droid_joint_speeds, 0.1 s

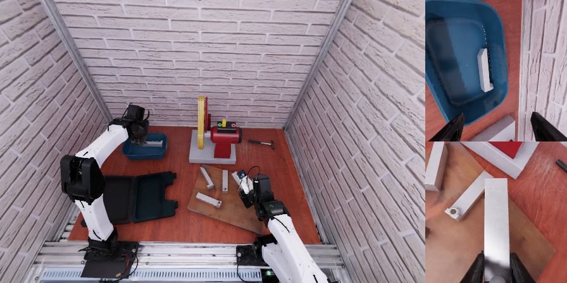R joints 12 44 28 -32 -2 -23, 241 -250 117, 64 17 -75, 49 -84 23, 27. L joints -8 110 98 -44 -12 -94, 498 268 177, 57 12 -81, 82 -4 57, 75. Camera -132 -80 887, 65 -1 -76, 2 -100 3

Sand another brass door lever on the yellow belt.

[0.69, 0.06, -0.13, 0.55, 0.57, -0.20, 1.00, -0.08, -0.61, -0.92, 0.74, 0.25, 0.10, 0.15]
